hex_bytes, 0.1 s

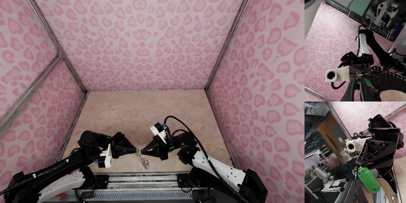R -41 559 182, -93 -18 -33, -37 54 75, 1. L -88 546 187, 93 -18 -32, -1 87 -50, 10. Camera 885, -1 77 64, 100 1 0

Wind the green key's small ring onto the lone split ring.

800800800800800800FFF80681E7CE7FB808800E70
